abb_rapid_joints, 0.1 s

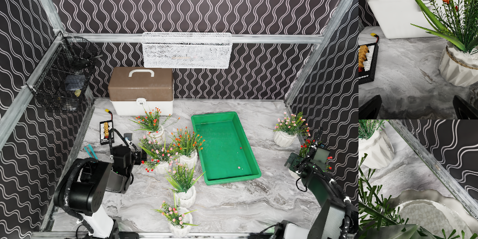R joints -25 70 33 -11 8 9, 280 -464 88, 53 -41 -75, -61 -80 1, 92. L joints -8 96 20 51 -7 -1, 382 274 64, 91 1 -42, -1 -100 -4, 99. Camera -129 61 894, 63 0 -77, 1 -100 1
T_ROB_R: MoveAbsJ [-25.4,70.1,32.9,-11.2,8.1,9.2], vmax, fine, tool0;
T_ROB_R: g_MoveTo 91.8;
T_ROB_L: MoveAbsJ [-8.4,95.9,20.1,50.5,-7.4,-1.2], vmax, fine, tool0;
T_ROB_L: g_MoveTo 99.3;

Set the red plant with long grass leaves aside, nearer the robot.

T_ROB_R: MoveAbsJ [-35.4,57.7,26.5,-16.6,12.2,13.5], vmax, fine, tool0;
T_ROB_R: g_MoveTo 85.8;
